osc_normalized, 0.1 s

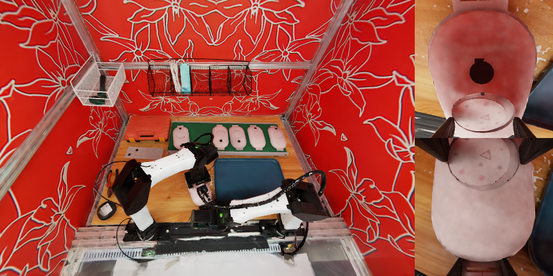R 92 41 58, 55 23 -81, 39 -92 0, 37. L 181 78 95, -7 -3 -100, 35 -94 0, 59. Camera -150 61 856, 63 -4 -78, -3 -100 2

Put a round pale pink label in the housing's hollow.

[0.000, 0.000, 0.000, 0.000, 0.000, 0.000, 0.47, -0.005, 0.012, 0.050, 0.000, 0.000, 0.000, -0.28]
